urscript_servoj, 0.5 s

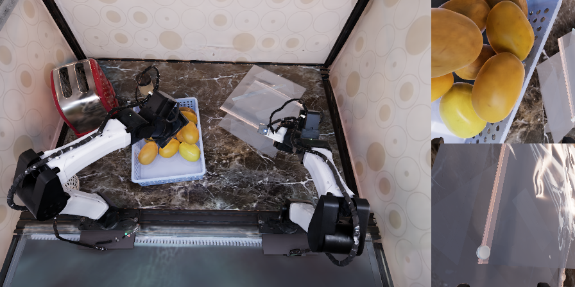R joints -4 63 34 -20 -15 -78, 303 -279 119, 64 24 -73, 76 -26 59, 46. L joints -41 80 61 -37 -3 -77, 279 81 169, 45 -32 -83, 48 -70 53, 84. Camera -180 -44 940, 46 -1 -89, 1 -100 2
servoj([-0.0784, 1.1080, 0.6019, -0.3439, -0.2696, -1.3589]) # right
rq_move(131) # right
servoj([-0.7107, 1.3931, 1.0588, -0.6504, -0.0471, -1.3373]) # left
rq_move(32) # left

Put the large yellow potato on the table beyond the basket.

servoj([-0.0733, 1.1179, 0.6888, -0.4624, -0.2500, -1.2904]) # right
rq_move(128) # right
servoj([-0.7212, 1.3945, 1.0544, -0.6595, -0.0234, -1.3443]) # left
rq_move(29) # left
